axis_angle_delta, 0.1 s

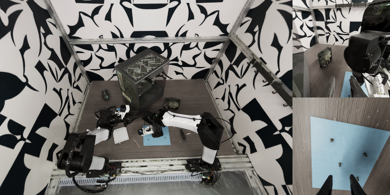R 200 -17 60, 2 3 -100, 99 17 3, 29. L 266 99 212, 20 -98 -1, -98 -20 1, 27. Camera -105 68 887, 60 -4 -80, -5 -100 1

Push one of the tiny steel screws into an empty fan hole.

right position: -0.5 -0.6 -0.1; rotation: -0.70 0.50 0.52 3.2; gripper: 3.0
left position: 0.0 0.0 0.0; rotation: 0.03 0.43 0.90 0.1; gripper: 2.8
